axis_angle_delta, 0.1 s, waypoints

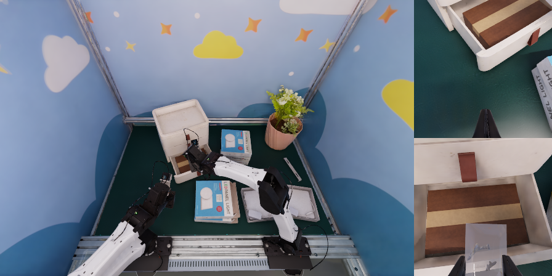R 365 96 139, 63 17 -75, 30 -95 4, 37. L 210 228 120, 73 -14 -67, -20 -98 -2, 0. Camera -127 59 897, 65 -1 -76, 0 -100 1

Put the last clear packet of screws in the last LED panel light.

right position: -1.0 -5.0 3.0; rotation: 0.87 -0.43 0.24 2.1; gripper: 1.0
left position: 0.0 0.0 -0.1; rotation: -0.03 1.00 -0.08 0.8
